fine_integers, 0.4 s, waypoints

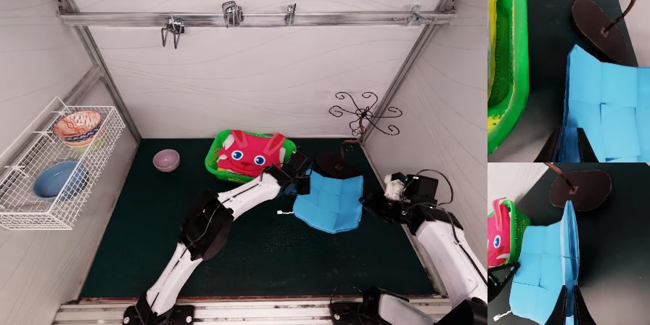R 304 -347 159, 66 16 -74, -36 -80 -49, 9. L 394 -166 110, 39 -52 -76, -31 -85 43, 16. Camera -58 60 793, 64 -1 -77, -1 -100 0
30366,-34671,15882,-25233,7421,-8871,908,39446,-16564,10974,25319,-2756,6412,1616

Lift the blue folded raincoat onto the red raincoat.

32251,-33646,20379,-25622,7822,-9140,0,41146,-13881,18815,24807,-2583,6916,0
